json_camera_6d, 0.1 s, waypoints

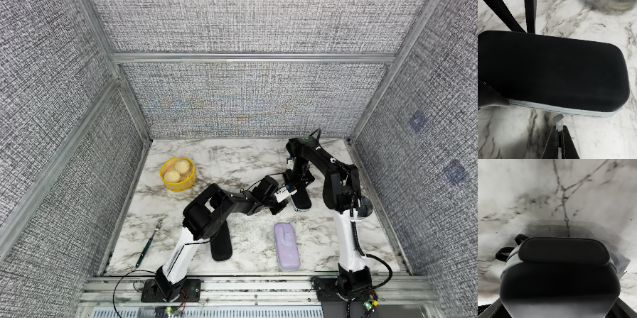R 266 128 998, 2 76 64, 99 -13 11, 82. L 209 194 963, 76 17 63, 33 73 -60, 4. Camera 887, 0 -64 -77
{"right": {"position": [0.266, 0.128, 0.998], "rotation": [-0.169, -0.633, 0.756, 0.985, -0.126, 0.115], "gripper": 0.082}, "left": {"position": [0.209, 0.194, 0.963], "rotation": [0.563, -0.662, -0.494, 0.330, 0.728, -0.600], "gripper": 0.004}}

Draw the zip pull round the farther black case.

{"right": {"position": [0.265, 0.134, 1.006], "rotation": [-0.170, -0.634, 0.755, 0.985, -0.126, 0.116], "gripper": 0.071}, "left": {"position": [0.209, 0.188, 0.967], "rotation": [0.567, -0.661, -0.491, 0.319, 0.726, -0.609], "gripper": 0.000}}
